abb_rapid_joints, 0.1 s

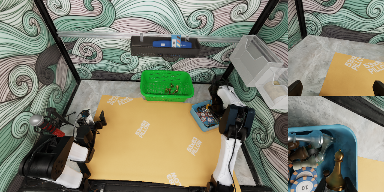R joints -10 136 118 -87 22 65, 386 -435 60, -30 -34 -89, -88 -26 39, 24. L joints -3 92 9 75 -11 -6, 358 317 120, 98 14 -12, 15 -99 8, 94. Camera -58 18 814, 63 2 -78, 4 -100 1
T_ROB_R: MoveAbsJ [-10.0,136.0,118.1,-87.2,22.5,64.6], vmax, fine, tool0;
T_ROB_R: g_MoveTo 24.0;
T_ROB_L: MoveAbsJ [-2.9,91.5,9.4,75.5,-11.0,-5.7], vmax, fine, tool0;
T_ROB_L: g_MoveTo 94.0;

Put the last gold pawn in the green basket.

T_ROB_R: MoveAbsJ [-8.7,132.1,123.5,-92.3,23.2,66.5], vmax, fine, tool0;
T_ROB_R: g_MoveTo 0.0;
